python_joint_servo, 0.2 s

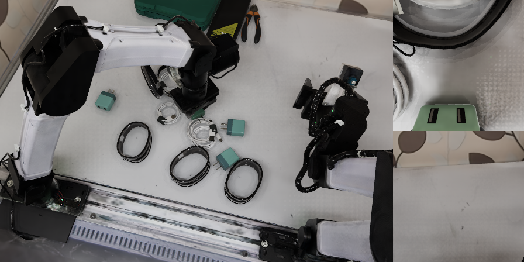R joints 3 84 14 54 7 3, 362 -296 107, 96 -5 -26, -6 -100 -3, 93. L joints -46 125 94 -60 1 -92, 285 9 19, -1 1 -100, 72 -69 -1, 38. Camera -85 -81 698, 42 10 -90, 22 -98 0
right.servo_j([0.058, 1.466, 0.244, 0.940, 0.115, 0.052])
right.gripper.move(0.093)
left.servo_j([-0.806, 2.183, 1.635, -1.048, 0.010, -1.602])
left.gripper.move(0.038)

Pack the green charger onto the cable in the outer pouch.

left.servo_j([-0.789, 2.163, 1.689, -1.128, 0.017, -1.584])
left.gripper.move(0.030)
